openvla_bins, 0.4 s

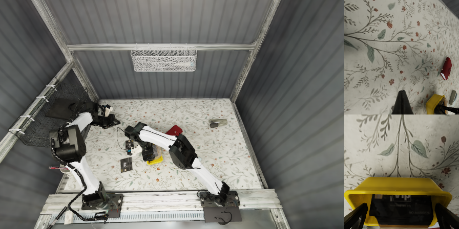R -135 232 886, 14 60 79, -26 -74 62, 94. L -362 55 970, 55 15 82, 80 -38 -47, 0. Camera 886, -1 -63 -78

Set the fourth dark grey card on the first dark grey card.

127 129 128 128 128 128 249 128 128 128 128 128 128 0
